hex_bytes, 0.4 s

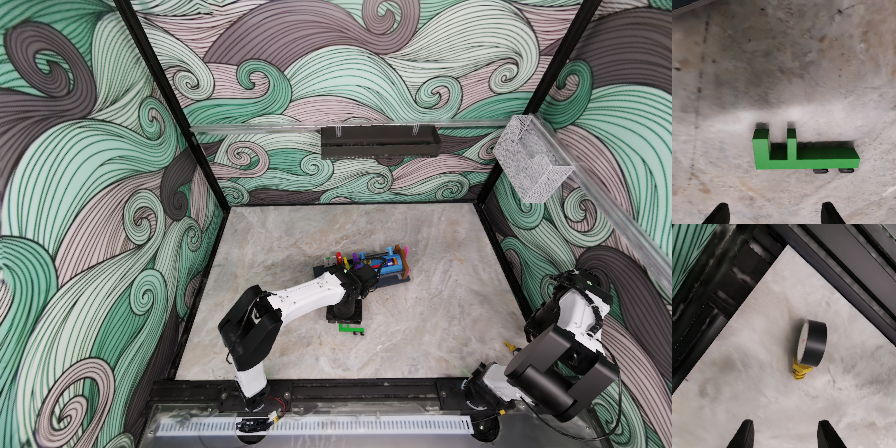R 535 796 243, 9 99 -7, -76 2 -65, 36. L 7 836 306, 0 100 0, 100 0 -6, 52. Camera 905, -2 77 64, 100 2 0

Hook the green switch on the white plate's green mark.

8878618B17B47DB9019E98028037FF8027FF80172D
